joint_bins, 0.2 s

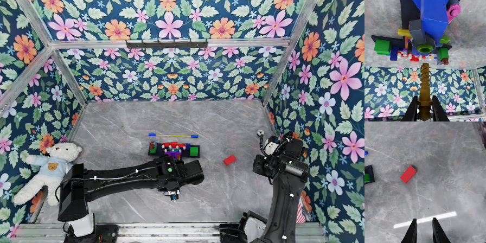R joints -28 54 53 -64 -17 -6, 211 -362 178, 49 6 -87, -26 -94 -20, 20. L joints -72 105 89 -66 -45 102, 229 -6 171, 69 13 -71, -17 99 2, 20. Camera -119 -67 883, 62 1 -78, 0 -100 -1

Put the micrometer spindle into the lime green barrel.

128 128 128 128 128 128 54 128 129 124 131 128 125 22
